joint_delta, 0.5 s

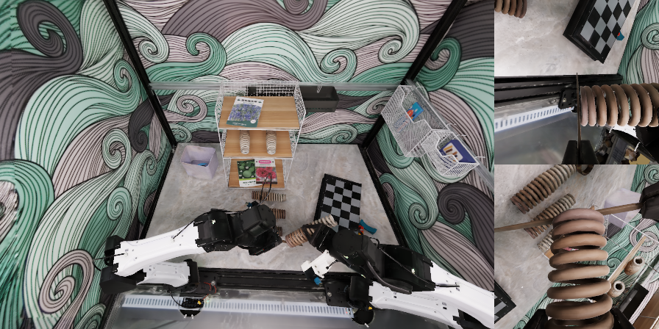R joints 72 46 58 -54 23 -95, 132 -104 270, 59 53 -61, 13 68 72, 48. L joints -69 69 71 -51 4 -90, 102 -5 262, 17 -65 -74, 25 -70 67, 3. Camera -101 60 897, 61 7 -79, 8 -100 -2

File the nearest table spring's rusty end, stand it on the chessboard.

R498508508485496497475 L504444566392502504497
